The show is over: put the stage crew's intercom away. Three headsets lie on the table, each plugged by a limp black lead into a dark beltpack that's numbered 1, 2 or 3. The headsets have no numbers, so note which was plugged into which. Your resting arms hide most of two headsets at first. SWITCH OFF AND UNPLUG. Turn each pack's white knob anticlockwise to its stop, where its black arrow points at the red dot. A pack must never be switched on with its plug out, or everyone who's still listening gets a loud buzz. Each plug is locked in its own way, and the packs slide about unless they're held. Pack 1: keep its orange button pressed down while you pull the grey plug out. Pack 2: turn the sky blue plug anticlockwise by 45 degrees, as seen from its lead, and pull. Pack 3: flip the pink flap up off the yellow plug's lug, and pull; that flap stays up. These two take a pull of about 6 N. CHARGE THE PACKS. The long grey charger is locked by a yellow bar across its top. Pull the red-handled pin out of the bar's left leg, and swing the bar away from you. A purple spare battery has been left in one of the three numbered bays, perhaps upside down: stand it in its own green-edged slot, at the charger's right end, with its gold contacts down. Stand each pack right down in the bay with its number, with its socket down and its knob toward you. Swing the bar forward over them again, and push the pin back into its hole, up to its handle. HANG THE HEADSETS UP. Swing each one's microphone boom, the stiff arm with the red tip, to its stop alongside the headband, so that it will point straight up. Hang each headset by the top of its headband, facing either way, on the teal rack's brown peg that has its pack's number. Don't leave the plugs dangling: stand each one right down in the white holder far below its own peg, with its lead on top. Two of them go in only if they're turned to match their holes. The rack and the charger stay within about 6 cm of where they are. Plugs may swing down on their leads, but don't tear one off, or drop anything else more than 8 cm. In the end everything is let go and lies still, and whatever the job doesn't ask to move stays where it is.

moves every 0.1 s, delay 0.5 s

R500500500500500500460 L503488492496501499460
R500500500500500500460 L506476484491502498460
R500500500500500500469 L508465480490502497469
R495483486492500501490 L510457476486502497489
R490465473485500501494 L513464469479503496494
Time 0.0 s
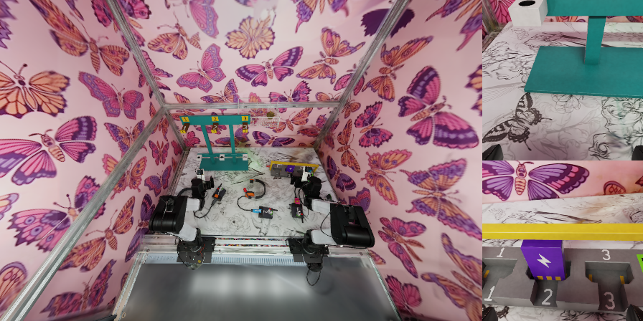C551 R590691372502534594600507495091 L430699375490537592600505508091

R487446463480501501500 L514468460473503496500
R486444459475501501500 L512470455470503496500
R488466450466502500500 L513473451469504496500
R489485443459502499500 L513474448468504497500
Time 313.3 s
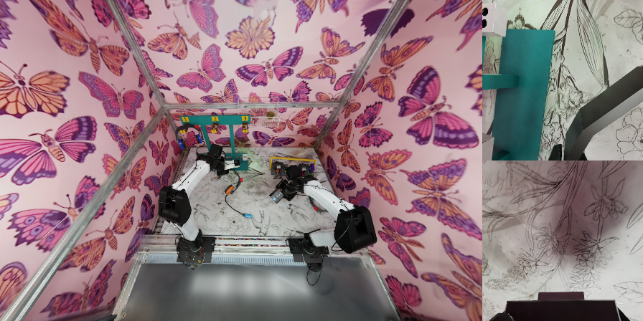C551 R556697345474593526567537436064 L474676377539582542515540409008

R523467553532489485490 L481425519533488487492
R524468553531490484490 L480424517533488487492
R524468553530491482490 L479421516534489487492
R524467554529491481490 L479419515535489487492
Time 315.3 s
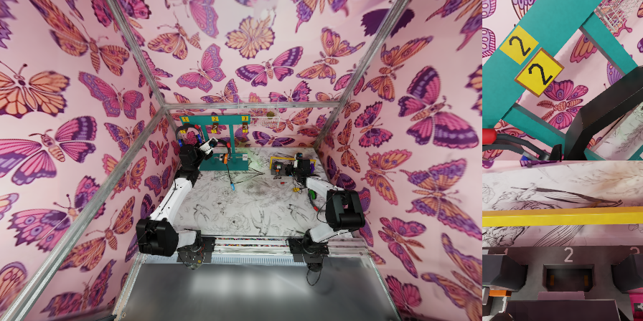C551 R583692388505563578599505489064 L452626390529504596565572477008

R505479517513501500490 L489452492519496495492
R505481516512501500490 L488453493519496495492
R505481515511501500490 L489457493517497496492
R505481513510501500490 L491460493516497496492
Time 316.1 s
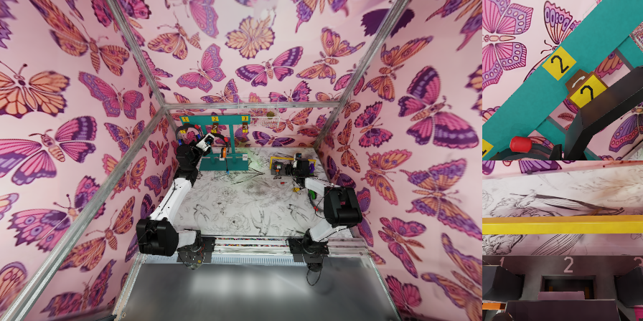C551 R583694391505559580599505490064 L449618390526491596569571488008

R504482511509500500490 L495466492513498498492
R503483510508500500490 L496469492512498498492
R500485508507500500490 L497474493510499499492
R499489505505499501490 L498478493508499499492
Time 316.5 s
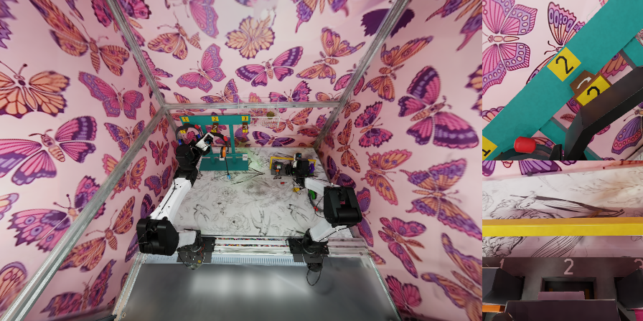C551 R583694391505559581599505489064 L448617390525489596570571490008

R499493503503499501490 L499484494505499500492
R499496501 L500488495503500500492
R499498500 L500492496
R499498500 L501495498
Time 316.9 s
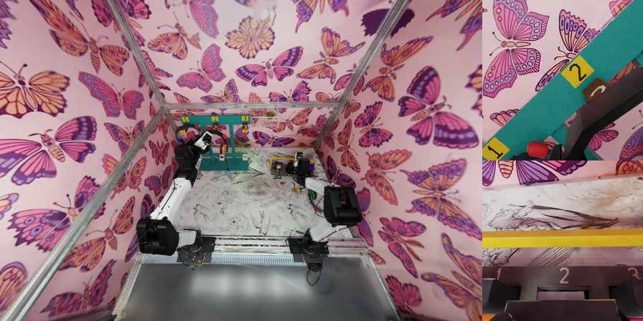C551 R585691393507555583599505489064 L447612390524482596572570495008

hold
L501503501
L501504501
L501504501
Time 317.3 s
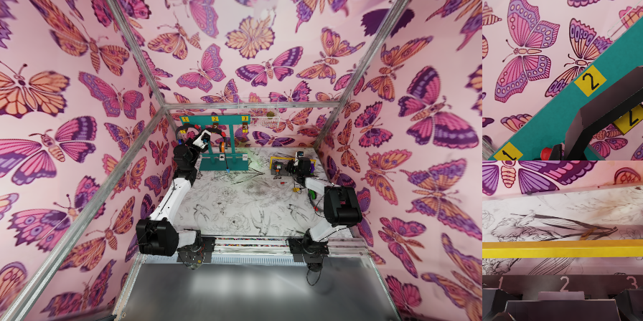C551 R585690394507553585599506489064 L447608389523478595572569499008

L501504501
L501503501
L501503501
L501503501
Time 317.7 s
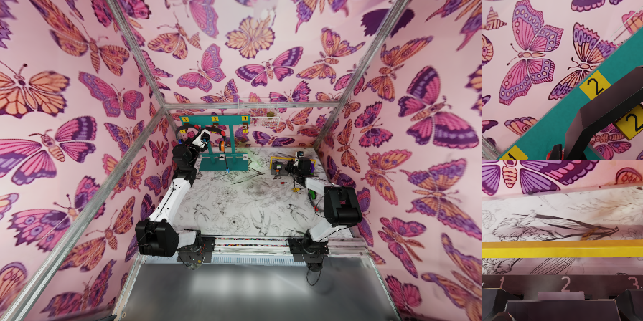C551 R584690394506553585599506489064 L447607388523477595572569500008

L500503501
L500503501
L500503501
hold
R500498500
R500498501
R500498501
R500498501 L499501510500500493492
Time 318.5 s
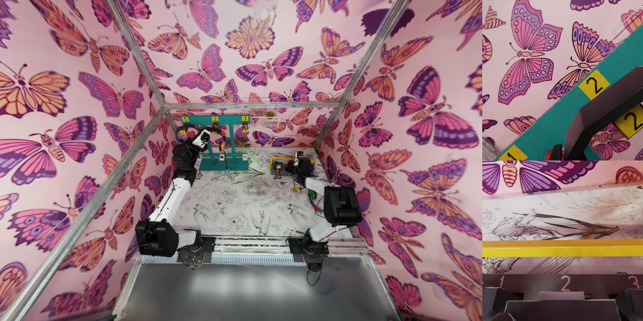C551 R585690393506553585599506489064 L447608388523478595572569499008

R500498501 L497501520499501486492
R500498501 L497501534499501487492
R500497501 L498501542501501490492
R498501510502501500490 L497499543502500494492
R496504518504502499490 L497498539503500496492
R496506518504502499490 L497495527503500498492
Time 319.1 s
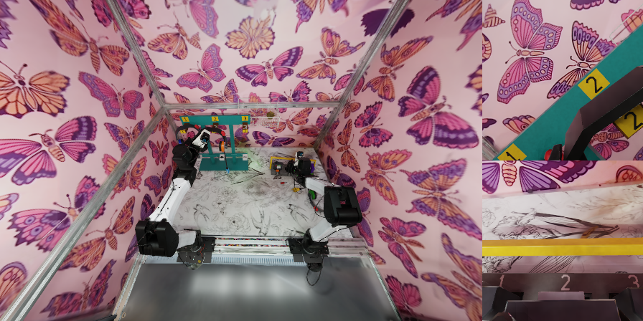C551 R585690393506553584599506489064 L447608390523478595575567498008

R498515514 L499501517504500498492
R498519507 L499508511504500499492
R498517505 L500513510503500499492
R498514504 L500514508
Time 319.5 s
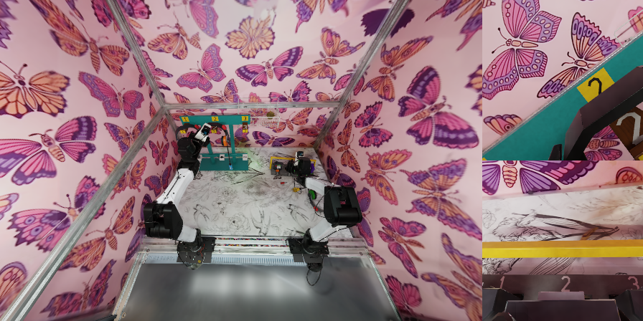C551 R585689396506550586599506489064 L447611405522479595579561495008

R498514503 L500517506
R498515502 L500519504
R498516502 L500522504
R498517501 L500523505
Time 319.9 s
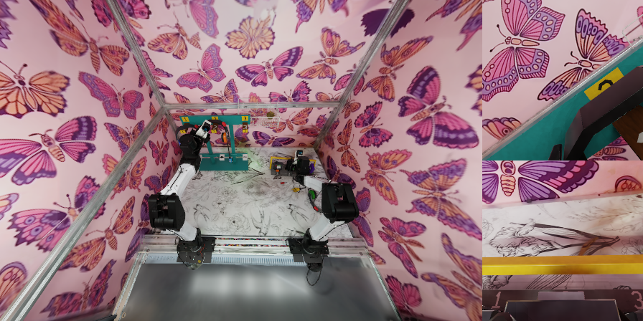C551 R585690398507549587599506488064 L446611408521477595579561497008

R498517501 L500523505
R498516500 L500522505
R498517500 L500521504
R498516500 L500517504
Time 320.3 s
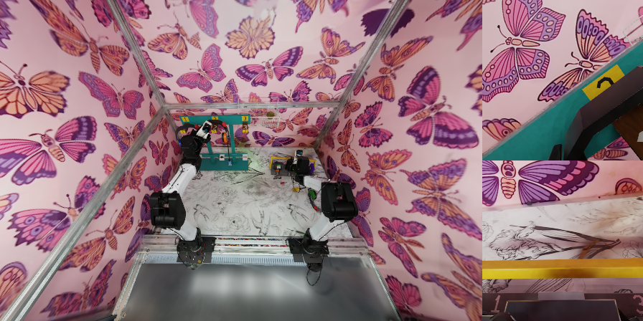C551 R585691399507548587599506489064 L446613409521475595579561498008

R498517500 L500515503
R498517499 L500513503
R498516499 L500514503
R498515498 L500514504
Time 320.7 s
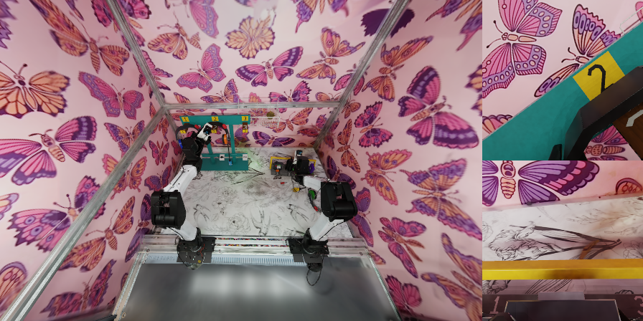C551 R585691399507548587599506489064 L446616409521476595579561498008

R498510498 L500514504
R499506498 L500513504
R500504498 L500509502
R500503498 L500503501
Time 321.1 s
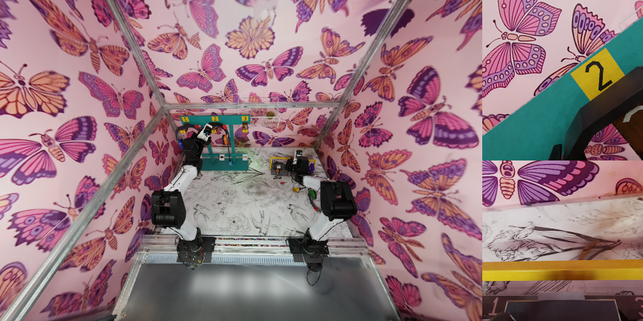C551 R585692400508548587599506488064 L446616409521475595579561498008

R500502499
hold
hold
hold
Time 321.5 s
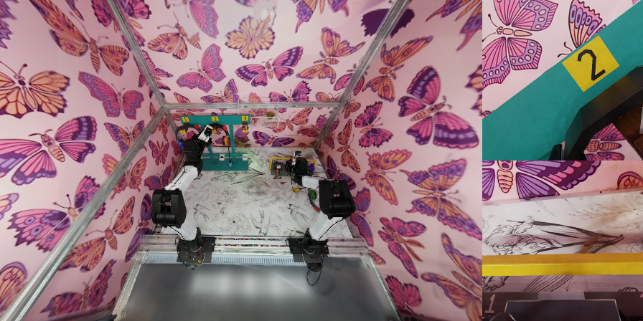C551 R584694399508549587599505488064 L446619410521476595580560497008

L500501500500500500518
L500501500500500500518
L500501500500500500515
L500506502
L500508502497500501500
L500508502497500501500
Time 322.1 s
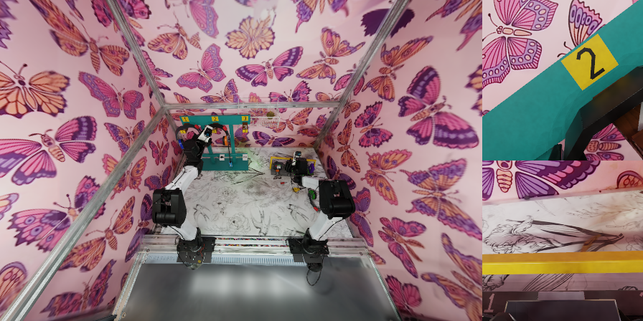C551 R584695399508549587599505488064 L446619410521476595580560498010

L500508502497500501500
L500507502497500501500
L500507502497499501500
L500506502
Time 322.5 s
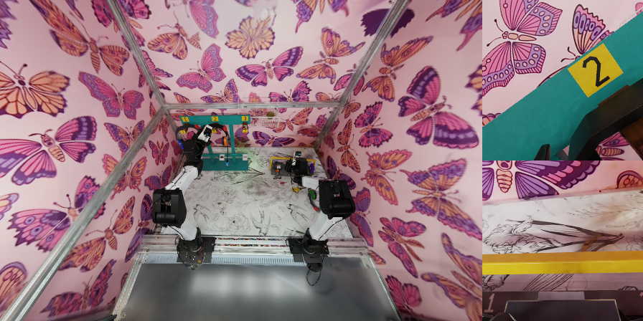C551 R584695399508549587599505488064 L446618409521473594580559499024

L498507487
L496509472499500500500
L494507458
L496491462503501499500
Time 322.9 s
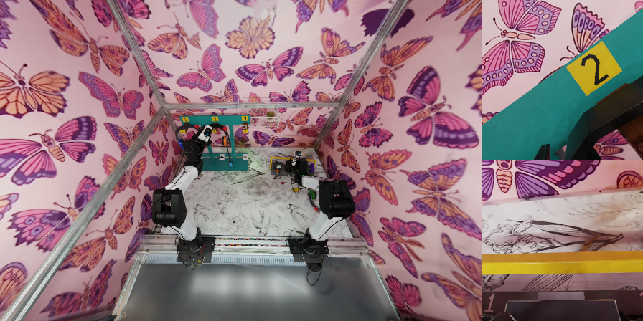C551 R584695399508549587599505488064 L446618409521474594580560498024

L504485462504501496500
L510491461501502492500
L512501455498501489500
L509496467499501491500
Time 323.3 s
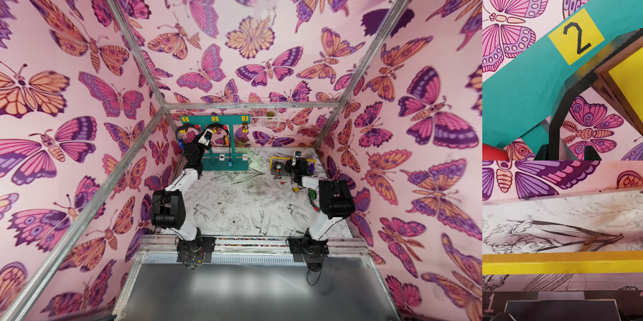C551 R584695399508549587599505488064 L444627405520482596580560495024

L510504477498500489500
L510518486495498487500
L515533486491498484500
L510518488495498488500
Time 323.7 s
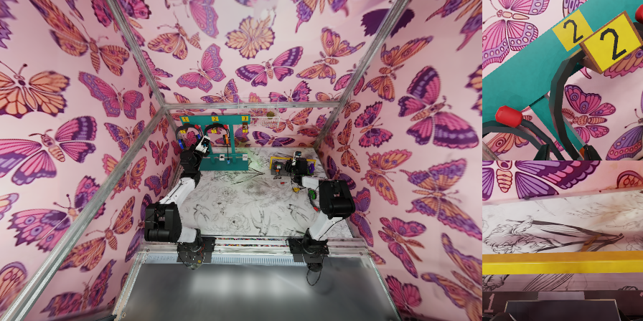C551 R584695399508549587599505488064 L445628393520482596582557494024

L507513490498497487500
L507514491498496487500
L513523491497497485500
L510514493499497488500
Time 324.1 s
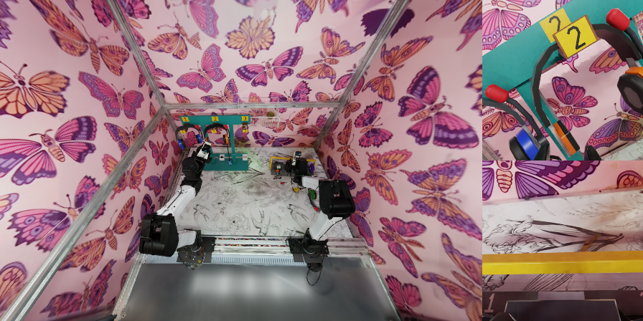C551 R584695399508549587599505488064 L450638387519490598587547488024

L508514497500496488500
L508518499500496487500
L512527498498496486500
L509518498499496488500
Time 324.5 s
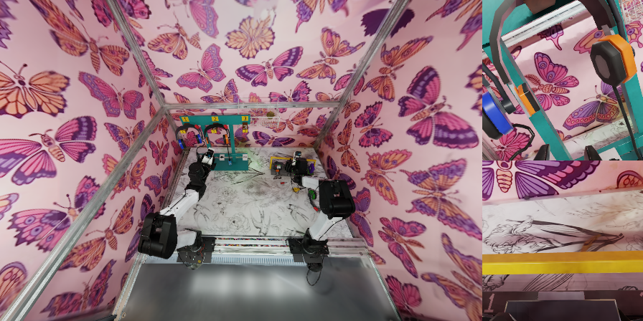C551 R584695399508549587599505488064 L453647384517497599591539486024

L509515499501496489500
L509514501502495488500
L513524501500495488500
L510517501501496490500
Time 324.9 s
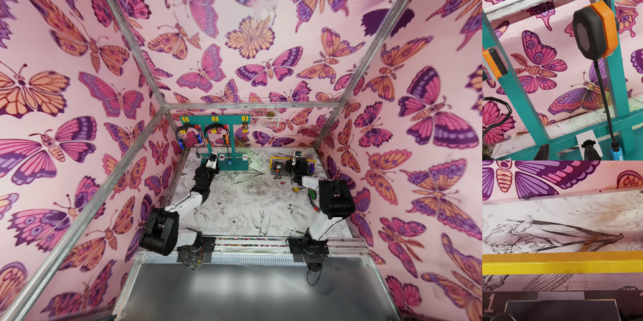C551 R584695399508549587599505488064 L456659383514503599594530485024

R503501500 L509514502502495489500
R505501502 L510513504503494489500
R507501503 L514522505501494488500
R506501503 L511515504502495490500
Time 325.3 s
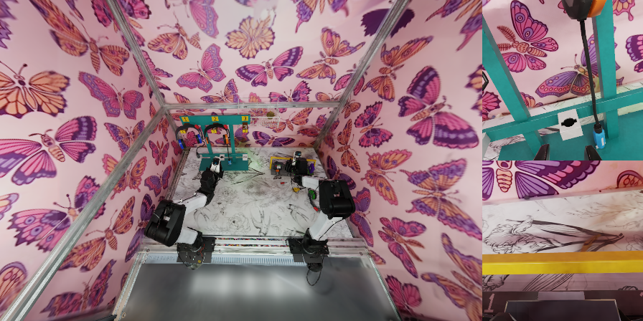C551 R584695399508549587599505488064 L460670383512510599597522486024

R507501503 L510513508503495490500
R508501504 L511511512505494490500
R508501505 L515516515504494490500
R508501504 L513507514505495491500
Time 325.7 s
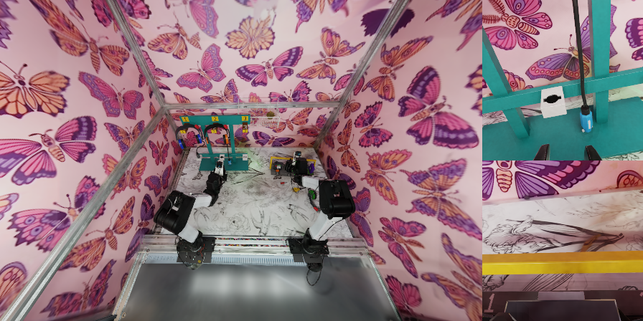C551 R585695400508550586599505488064 L464683384509516598598515489024

R507501503 L511499515507495491500
R506501503 L510494516508496492500
R505497504 L511497516507496493500
R505496504 L510498513506497494500
